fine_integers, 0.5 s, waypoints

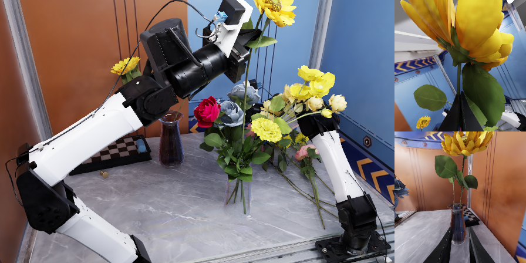R 530 -101 235, 18 96 20, 98 -18 -2, 29. L 80 10 589, 30 -89 34, -78 -43 -45, 3. Camera -512 271 721, 85 -21 -48, -24 -97 0
53038,-10116,23525,-11840,-9595,-14320,2939,7979,1007,58911,9804,-11753,20238,312

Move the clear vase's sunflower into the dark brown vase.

53306,-9995,22733,-11929,-9366,-14256,3022,7982,1412,59268,9764,-11679,20331,0
